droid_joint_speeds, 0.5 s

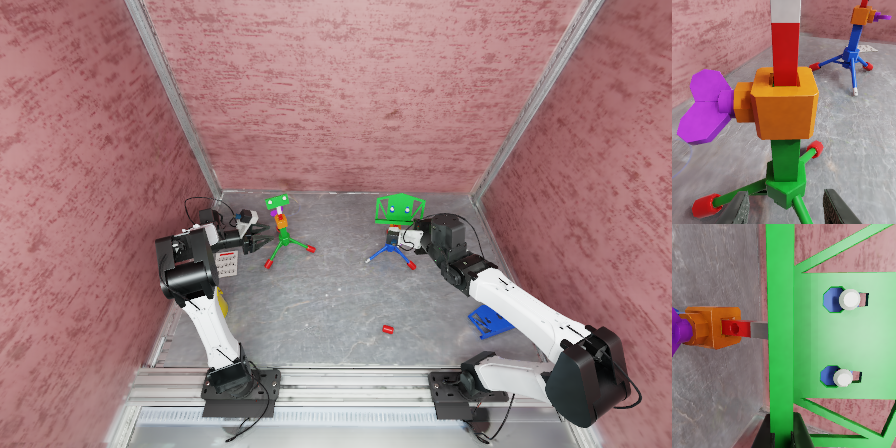R joints 24 72 50 -2 14 -80, 386 -179 251, 91 12 -40, 40 2 92, 11. L joints 20 119 75 -28 76 72, 433 289 127, 40 -89 -23, -91 -41 -1, 46. Camera -120 75 863, 63 -2 -78, 0 -100 3

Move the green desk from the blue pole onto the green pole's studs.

[0.03, -0.08, -0.01, -0.08, 0.03, 0.01, 1.00, 0.00, 0.00, 0.00, 0.00, 0.00, 0.00, 0.49]
